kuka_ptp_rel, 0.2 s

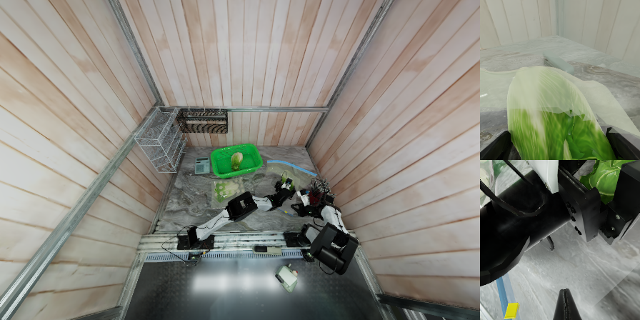R joints -37 58 22 -50 -48 -48, 174 -278 52, 48 58 -66, 34 -81 -47, 0. L joints -67 152 104 33 -32 -8, 338 -285 44, 80 -56 -21, -58 -82 0, 86. Camera -128 64 886, 63 -2 -77, -2 -100 0

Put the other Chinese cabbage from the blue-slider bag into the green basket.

R: PTP_REL {A1 -0.22, A2 0.21, A3 0.09, A4 -0.09, A5 -0.01, A6 -0.32}
L: PTP_REL {A1 0.04, A2 0.10, A3 -0.12, A4 0.52, A5 0.14, A6 0.18}
L: GRIP(74.1)
